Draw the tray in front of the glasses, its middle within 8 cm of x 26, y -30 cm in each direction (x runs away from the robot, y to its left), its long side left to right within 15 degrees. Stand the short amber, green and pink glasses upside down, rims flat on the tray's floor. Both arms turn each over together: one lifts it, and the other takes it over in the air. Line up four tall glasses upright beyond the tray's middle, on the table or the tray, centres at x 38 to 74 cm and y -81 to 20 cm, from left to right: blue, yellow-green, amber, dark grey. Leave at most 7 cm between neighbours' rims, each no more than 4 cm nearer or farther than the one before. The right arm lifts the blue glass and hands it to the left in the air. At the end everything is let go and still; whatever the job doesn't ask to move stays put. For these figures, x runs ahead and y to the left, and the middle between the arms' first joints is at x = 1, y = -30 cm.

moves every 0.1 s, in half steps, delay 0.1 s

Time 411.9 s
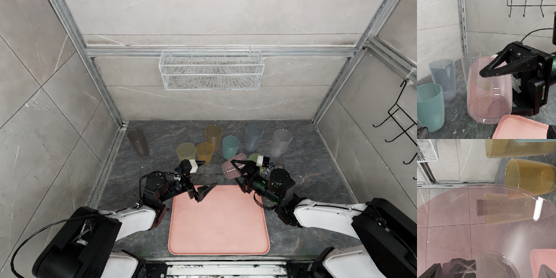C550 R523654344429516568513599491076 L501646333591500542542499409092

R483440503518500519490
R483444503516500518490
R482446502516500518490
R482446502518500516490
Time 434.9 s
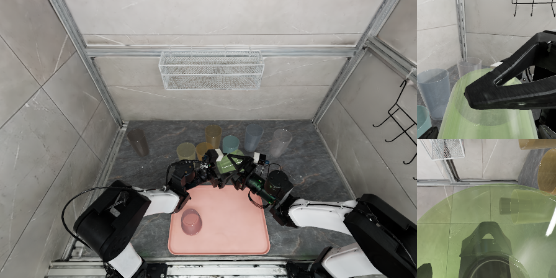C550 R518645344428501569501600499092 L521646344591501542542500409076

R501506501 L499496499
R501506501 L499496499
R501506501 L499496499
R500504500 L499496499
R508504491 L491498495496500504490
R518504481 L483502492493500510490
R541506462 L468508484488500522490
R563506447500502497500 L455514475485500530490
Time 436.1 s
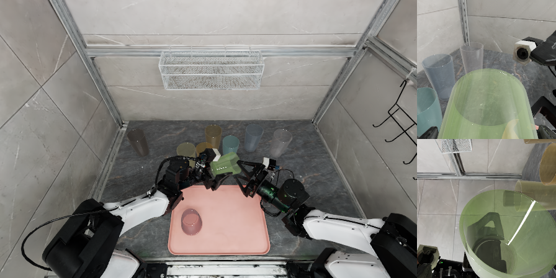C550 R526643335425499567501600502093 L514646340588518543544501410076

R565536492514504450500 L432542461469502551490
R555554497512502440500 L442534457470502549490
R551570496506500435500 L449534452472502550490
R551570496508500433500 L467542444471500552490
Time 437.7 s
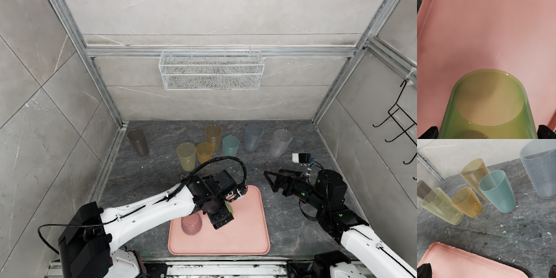C550 R560650336445534577581546537093 L511671307527596512542500409076

R541532492506498456500 L474530473485488533490
R544530494504500457500 L475528480487490529490
R545526496504502460500 L481526485487492526490
R538524495504502463500 L483526486488494522490
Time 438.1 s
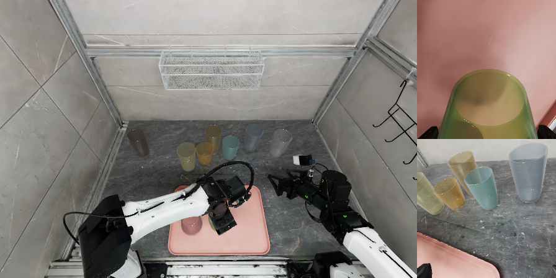C550 R565653336451538578587527541093 L510677304513599507544500410076

R534524493503502467500 L483520489489494520490
R532524495502504472500 L483516489491494519490
R532526495501504473500 L484516491492496517490
R528528493496506477500 L483514489493496516490
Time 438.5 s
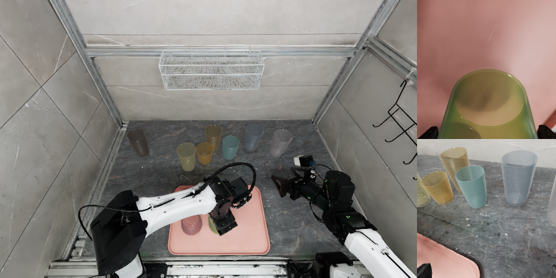C550 R568653336455539580589512544093 L510680303508600504545500411076

R529530492496506477500 L483514489493496516490
R529530492496506477500 L484516488492496517490
R527530492494506483500 L486512489492496514490
R520532491491506489500 L484506491493496513490
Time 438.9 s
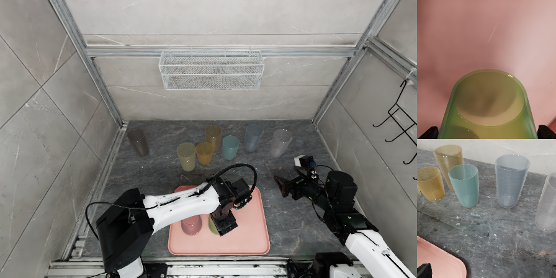C550 R571652337459539582590501544093 L510683303504600502545500411076

R515534490488506492500 L483500489493496510490
R514534488487506493500 L484498491493496510490
R514534488487506496500 L484498491493496510490
R514534488487506496500 L484498491493496510490
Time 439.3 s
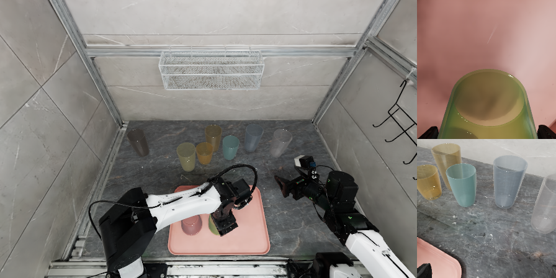C550 R572653337459539582590500544093 L510683303504600502545500411076

R511530488489506498500 L483500489495496509490
R507526490490504496500 L484504491495496509490
R504518493493502499500 L490502493497498506490
R500510497 L493502496
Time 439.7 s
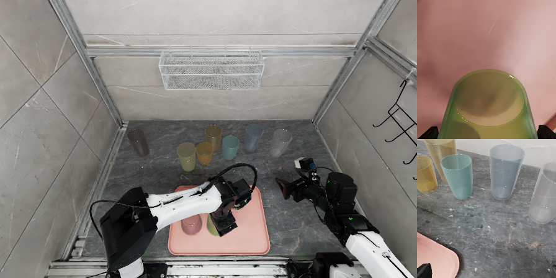C550 R573656335462543582591500542093 L509683302501600500546500411076

R499504499
hold
hold
hold
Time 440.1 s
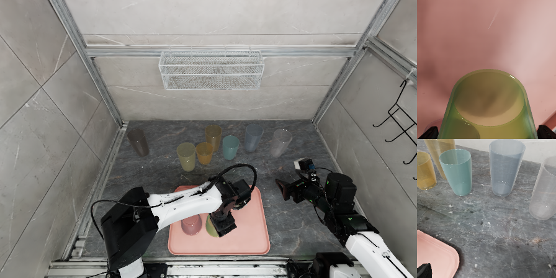C550 R573657335462545581591501542093 L508683302499600500547500412076

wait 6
L503506500
L503512500
L501516501
L499520499
L496520499
L494518497
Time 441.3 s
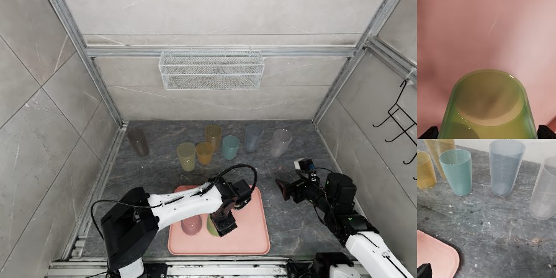C550 R573657335462544581591500542093 L509684302501600501547500412076

L496516499497500503518
L494514497497500503518
L494514497497500503516
L494514497
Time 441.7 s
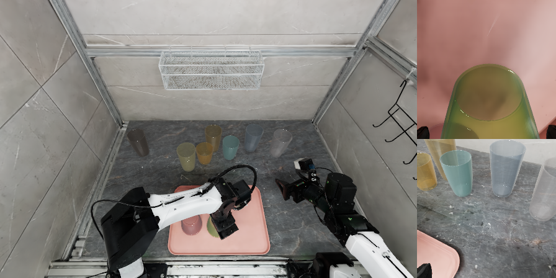C550 R573656335462544581591500542093 L509684302501600501547500412092

L493514496
L494512497
L496508499
hold
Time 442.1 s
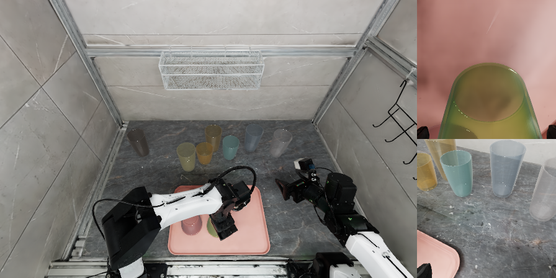C550 R573656335462544581591500542093 L508686302499600500547500412092

L500486500501500496500
L501472499504500493500
L501438499509500481500
L503402500516498471500
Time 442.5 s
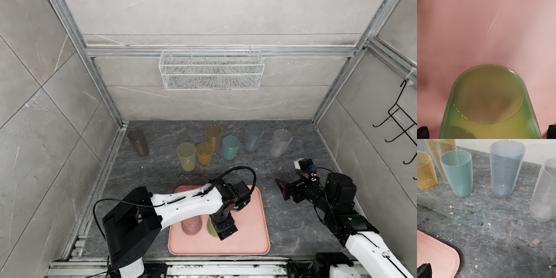C550 R573656335462544581591501542093 L508686302500600500547500412092

L504366504524494462500
L504350507527490460500
L489370517529484464500
L478388529531480466500
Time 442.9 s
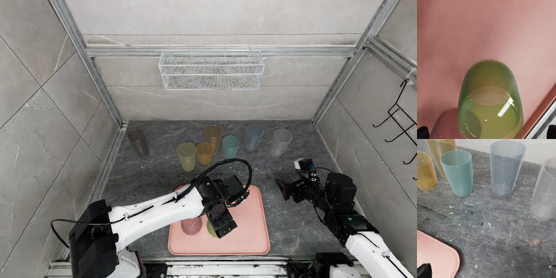C550 R573656335462544581591501542093 L508668302517598511549501413092

L463428551531478466500
L450464565530478468500
L450486574529478472500
L462488579530484471500
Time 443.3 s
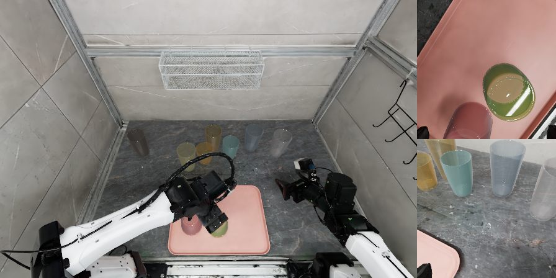C550 R573656335462544581591501542093 L500660307528593524558504419092

L472482583534488466500
L467482587537488463500
L467478587538490462500
L473474587538492462500
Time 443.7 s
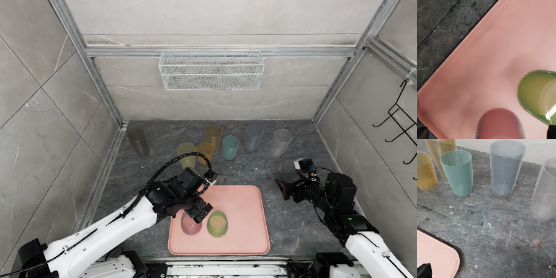C550 R573656335462544581591501542093 L489665317532587537568506427092

L476470590541494462500
L476470590541496462500
L475468591544496462500
L473462593546496463500
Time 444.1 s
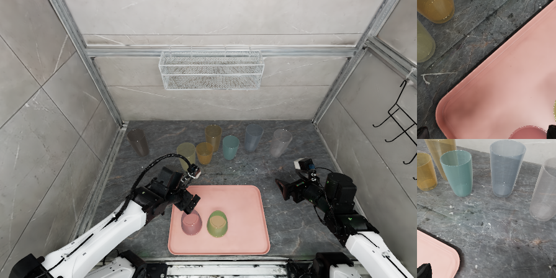C550 R573656335462544581591501542093 L480670328537579548575505434092

L476462593548496463500
L476464596550496464500
L478470594548496466500
L491458574542500473500
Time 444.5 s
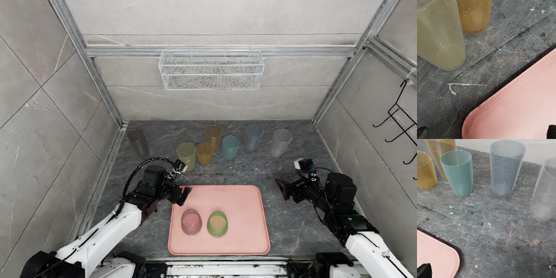C550 R573656335462544581591501542093 L471674338542568560581501442092

L497452571545502476500
L497448568545502476500
L488462565540500477500
L489464558538498480500
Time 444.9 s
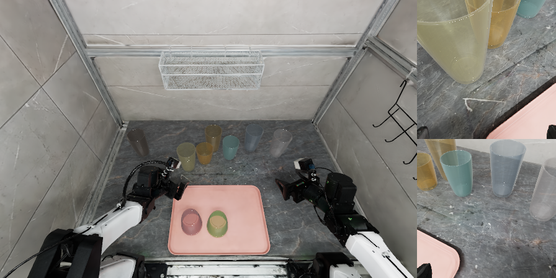C550 R573656335462544581591501542093 L467677345545559567584499445092

L495454553538500483500
L500448547536502485500
L499448542532500486500
L498452537528500488500
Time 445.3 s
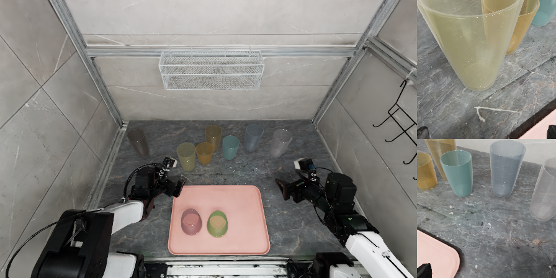C550 R573656335462544581591501542093 L465679350546552572585498447092

L495456534527500489500
L495460531525500488500
L495464531524500489500
L498462528522502491500
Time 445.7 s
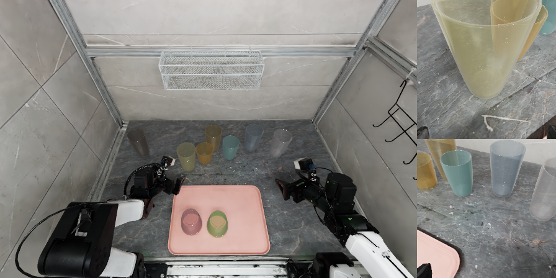C550 R573656335462544581591501542093 L464679353546548575586498448092

L501456523522502491500
L502454521522502494500
L503454517520502494500
L503458517518502495500
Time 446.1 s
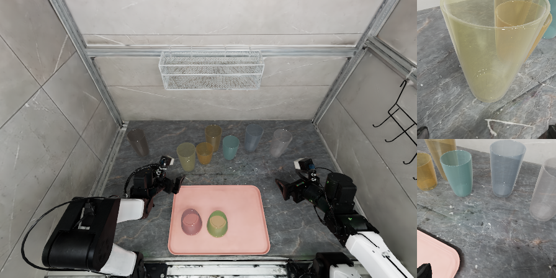C550 R573656335462544581591501542093 L463679354546545576586498449092

L503462514515504495500
L503464514515502495500
L502470513513502498500
L502476510510502498500
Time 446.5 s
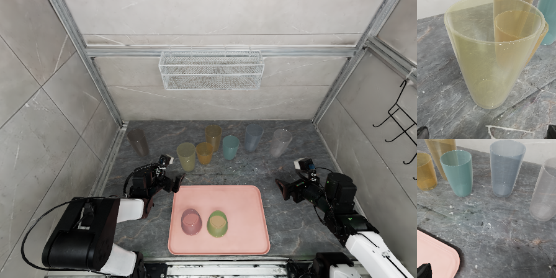C550 R573656335462544581591501542093 L463677355548541577585498448092

L500484506506500500500
L500488506
L499492504
L499492504
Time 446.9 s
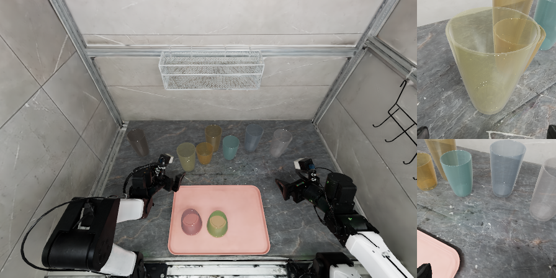C550 R573656335462544581591501542093 L464675355549539578585499448092

L499494504
L500494503
L500498503
hold
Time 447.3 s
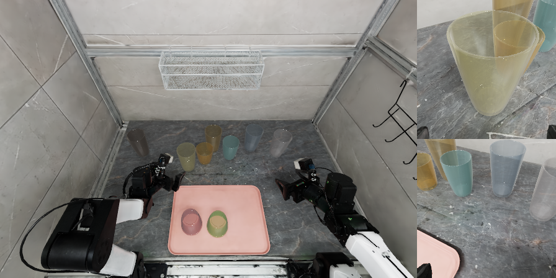C550 R573656335462544581591501542093 L464675355549539578585499448092

hold
hold
hold
hold
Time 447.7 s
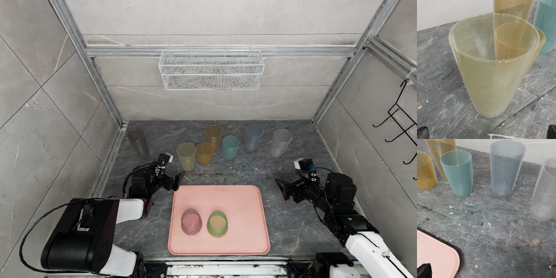C550 R573656335462544581591501542093 L464674356548538579585500448092

hold
hold
hold
L518510519
L537516537
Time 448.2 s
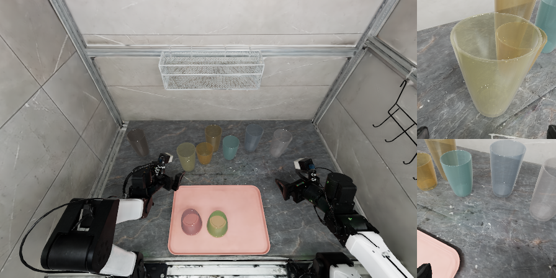C550 R573656335462544581591501542093 L463674356548538579586500449092

L550526558
L553530566
L533520550
L524514545
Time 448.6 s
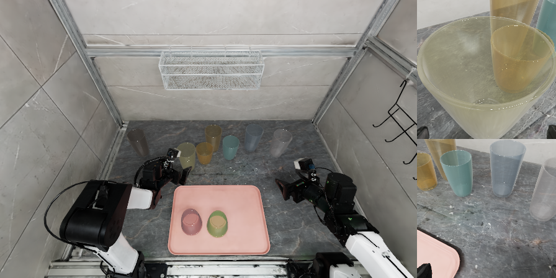C550 R573656335462544581591501542093 L471678365549540578585499447092

L524514542
L525518540
L524520533
R486504506500502500500 L513516518
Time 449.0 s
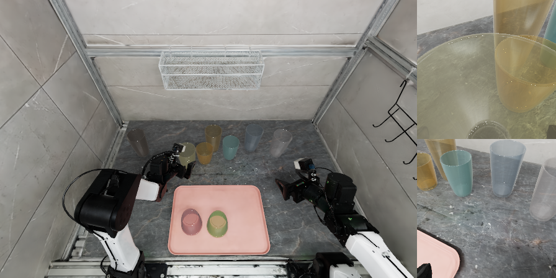C550 R573656335462544581591501542093 L474679372548539579586500448092

R471510511500504500500 L506512508
R447518519500508500500 L504512501
R436522525503514500500 L504512498
R442518530506520503500 L504512498
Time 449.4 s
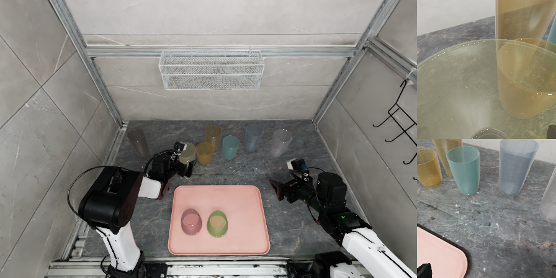C550 R566659336460546579590500544093 L475679373547539579586500449092

R446512537509526503500 L504512498
R446504543513530504500 L504512498
R439502544514528505500 L504508498
R463486539516526507500
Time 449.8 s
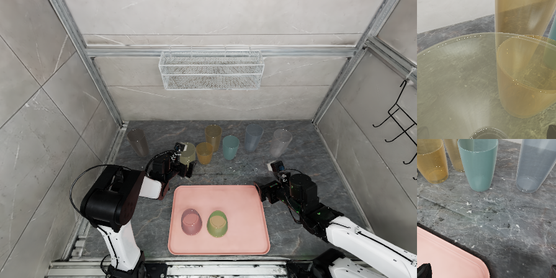C550 R554668338464550579591499542093 L475680373547539579586500449092

R460474545519526509500 L501500499500500500460
R448464550522526512500 L500500500500500500460
R425476551517522511500 L499502499500500500460
R446478540516520509500 L499502499500500500460
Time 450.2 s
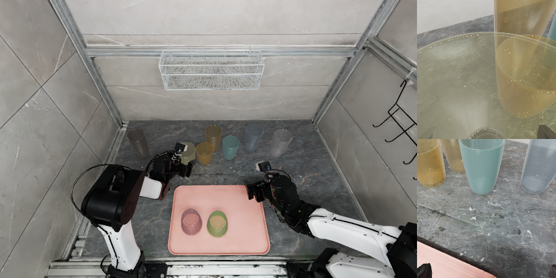C550 R545671342471549582594497535093 L476680374547539579586500449077

R450476541516522509500 L499502499500500500460
R443478540516522509500 L500502497
R425490542513522509500
R447488533512518508500
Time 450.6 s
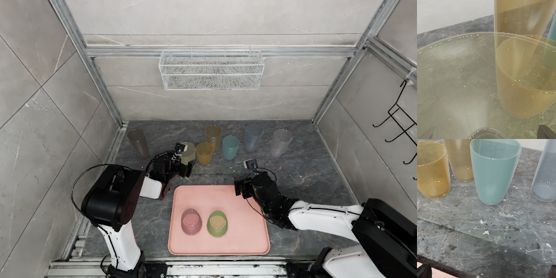C550 R535673346475547585595496530093 L476680374547539579586500449077

R450490533512520508500 L496494493
R446490534512522508500 L493486488
R423500538512520508500 L490480482
R444498527509516508500 L490480482
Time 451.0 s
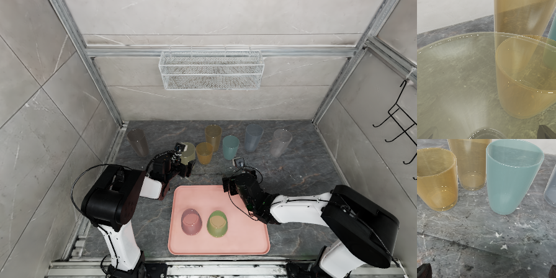C550 R525676351480545587597496524093 L476680373547539579586500449077

R450500527507518507500 L481468477500498500490
R447500530509520505500 L472456471501496499490
R426508535507520504500 L462444467503494500490
R447512519504516501500 L467452477503494500490
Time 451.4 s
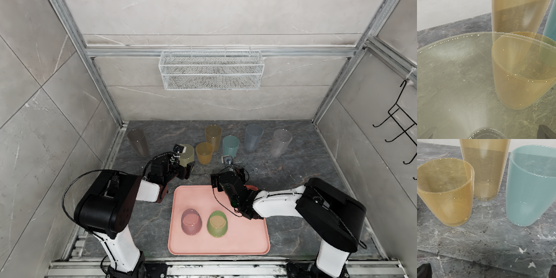C550 R514677356483541590598498519093 L474678369547540579586499449077

R454518517501518499500 L454466482501488499490
R452518519503520497500 L439484481497482500490
R441520525503520497500 L424492478497476500490
R450522516501516496500 L412486483500468500490
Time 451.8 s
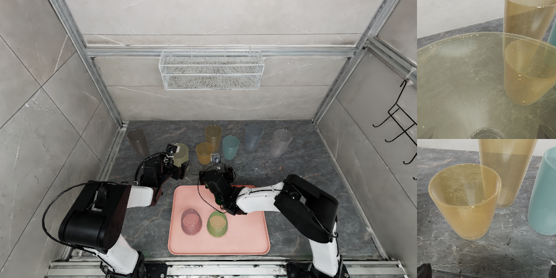C550 R503679360487540591599500514093 L467674367542539582589499455077

R469522509501516496500 L410482487503466500490
R483516506501514496500 L419484490503468500490
R493510502501512496500 L426490494503470500490
R500506497501508496500 L436494498504474501490
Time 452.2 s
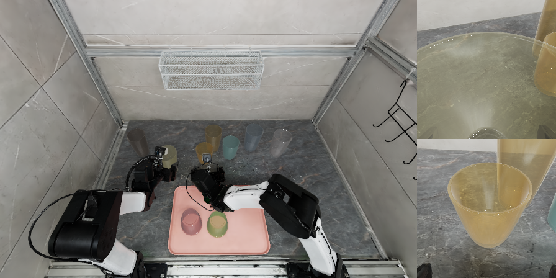C550 R497682362491539592599500510093 L455675365529541587595499469077

R504504496501508496500 L449494499506480500490
R503504497501506496500 L463498504508486500490
R503502497501506496500 L476502505508490500490
R501502496501506496500 L485510505506494500490
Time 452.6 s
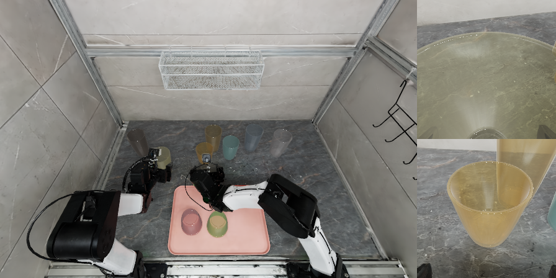C550 R497682362492539592600499509093 L449676364521541589597499478077

R501502496500506497500 L486506503506496500490
R500504497 L487500505507496501490
L489500506508496500490
L492504503507496501490
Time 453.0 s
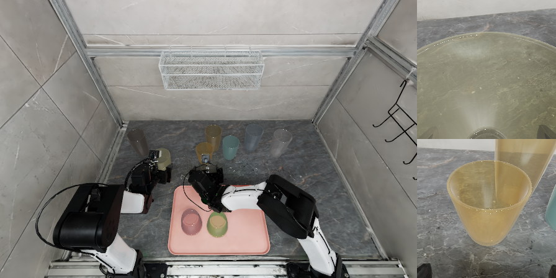C550 R497682362494539592600498507093 L448680365520541589598499478077

L490502502506496500490
L492500500
L491504497
L491504497
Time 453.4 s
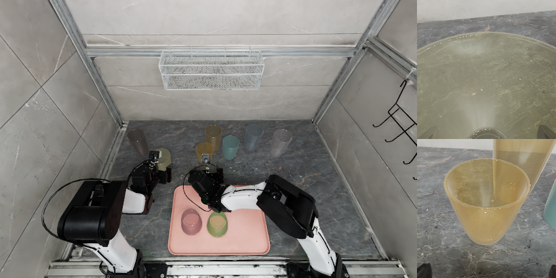C550 R497683362495539592600498506093 L448680365520539590598500479077

L493504496
L491504495
L491504495
L491504495
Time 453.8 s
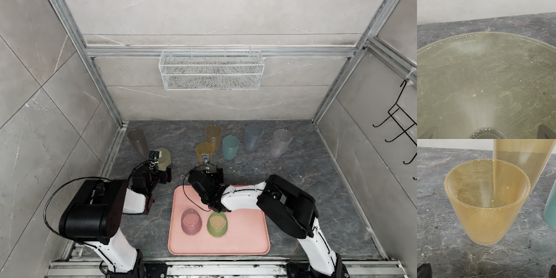C550 R497683362495539592600498506093 L448680366520538590598500479077

L491504495
L493504496
L493504496
L494504497
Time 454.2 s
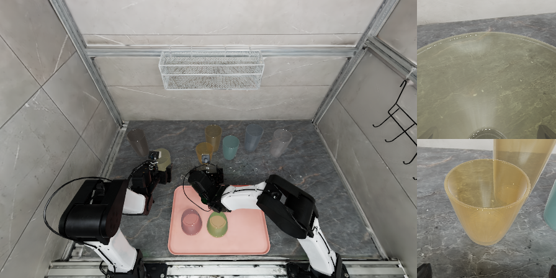C550 R497683362495539592600498506093 L448680365519538591598500479077

L497504497
L499504499
L500504497
L500504497
L500504497
L500504497
L500504497
hold
L500504497
hold
R497506524 L500504497497500500517
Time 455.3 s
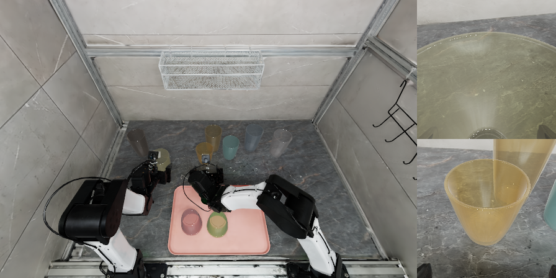C550 R497683362495539592600498506093 L447680365519538591598500480077

R493514551 L500504497497500500517
R490522572 L500504497497500500516
R497528588 L502494504
R499520562 L502488507
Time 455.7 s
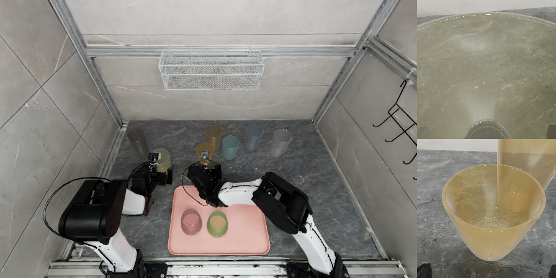C550 R495685369496539592600499505093 L447683364519541589598499480092

R493514551500494497500 L502486507506502500500
R489508544501492499500 L502486507506502500500
R484508543501492499500 L500486508506500500500
R487510537501494499500 L500486508506500500500
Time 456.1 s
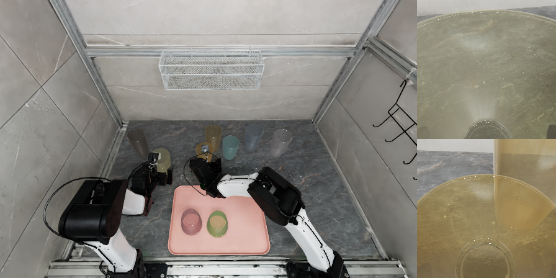C550 R496688379496539592600499505093 L447683364518541589598499480092

R497508527 L500486508
R498502514 L502486507
R497500503 L502486507
R496498502 L502488507
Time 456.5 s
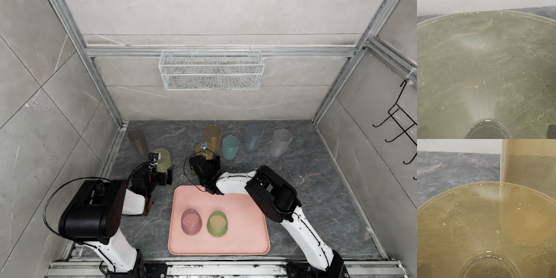C550 R495689383496539592600498506093 L447682364518541589598499480092

R496498502 L502490507
R496498502 L502494504
R496498502500496500460
R499498501500498500460
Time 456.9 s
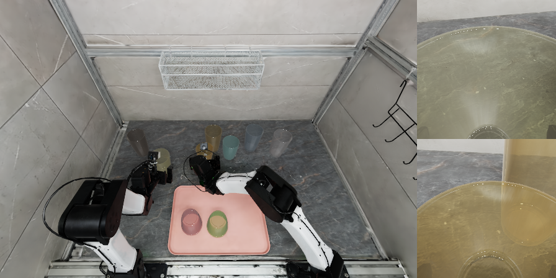C550 R495689383495539592600498507084 L447681365518539590598499480092

R499498501501498501460
R500498503501500501460
R501498501501500501460
L498498493
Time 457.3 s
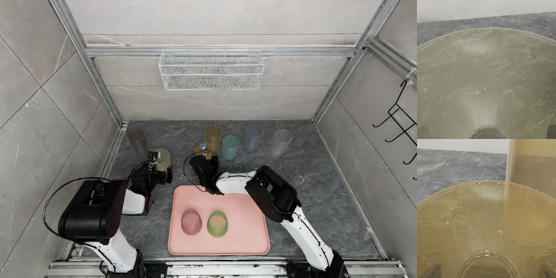C550 R494689382494540592600498508076 L447681365518538590598499480092

L495494485
R504486490 L492486459
R504476479 L488488434
R507458463499500504490 L489494410493506499500
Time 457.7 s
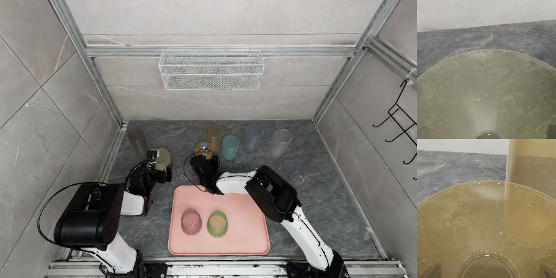C550 R494689383493539592600498508076 L446676364518534592598500481092

R513436449497500509490 L495500403490512499500
R511430450496500510490 L504510416489514498500
R504422455496498521490 L519510419489522498500
R503420459497496533490 L528508417489530495500
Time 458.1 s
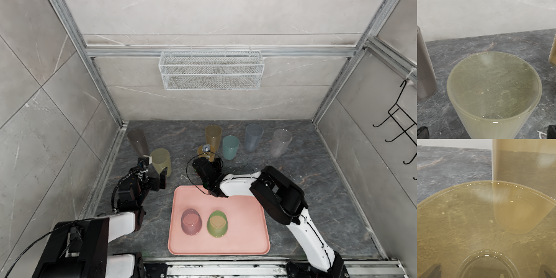C550 R497687378493541591600499508076 L444668353519529594598501480092

R507432463495496534490 L530510418487532493500
R509434464493496540490 L541504418488538492500
R507432469493494546490 L553510418487544491500
R505434472494496544490 L553522423484542491500
